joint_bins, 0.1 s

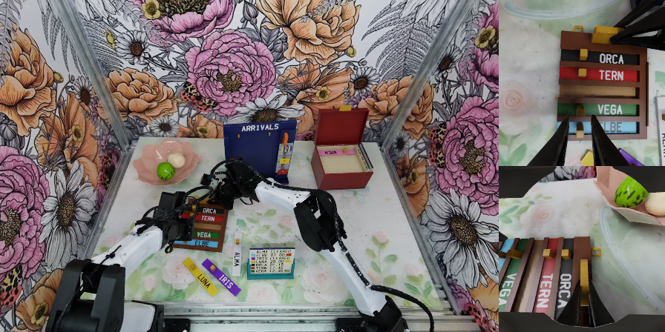R joints 41 149 121 -19 -33 -30, 420 179 33, 8 77 -63, 99 -10 0, 10. L joints -9 76 36 -22 2 -6, 291 253 55, 46 -10 -88, -9 -99 7, 27. Camera -140 58 887, 65 -2 -76, -1 -100 2

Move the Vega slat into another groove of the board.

128 128 128 128 128 128 0 128 128 128 128 128 128 77
